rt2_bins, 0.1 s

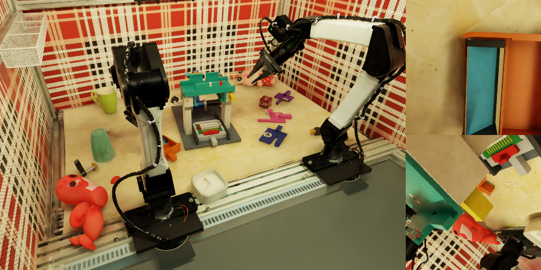R 250 -115 246, 16 74 -65, -70 -38 -60, 17. L 296 261 97, 15 -23 -96, -90 -43 -4, 61. Camera -517 394 640, 75 -32 -58, -39 -92 0

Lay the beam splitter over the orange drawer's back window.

0 128 128 128 128 128 128 211 128 128 128 128 128 128 84
